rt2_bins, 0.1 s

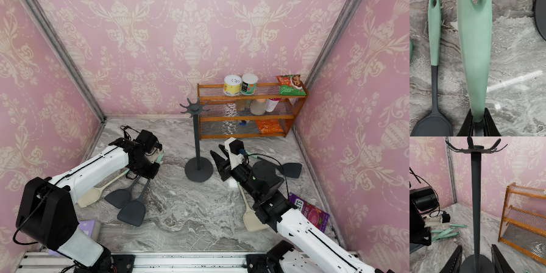R 301 -97 291, 78 63 -2, 63 -78 0, 36. L 316 175 91, 15 -5 -99, -36 -93 -1, 12. Camera -47 -55 795, 63 0 -78, 0 -100 0

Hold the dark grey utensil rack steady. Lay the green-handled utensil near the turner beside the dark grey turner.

0 128 128 128 128 128 128 153 128 130 120 131 135 131 255
